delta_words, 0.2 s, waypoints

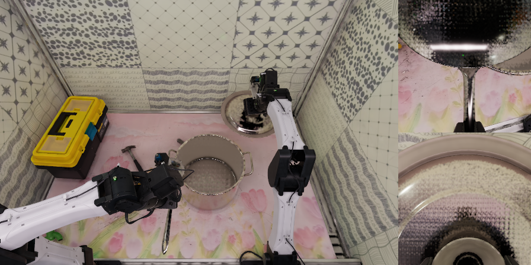R 232 677 689, -8 79 60, 99 -1 16, 60. L -80 647 287, 29 86 42, 96 -26 -13, 10. Camera 884, 0 77 63, 100 -1 0

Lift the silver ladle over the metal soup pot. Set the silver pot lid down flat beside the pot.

R left 9 down 67 away 15 tipnear 3 cw 4 close 41 L left 9 up 12 away 40 ccw 8 tipright 1 close 10
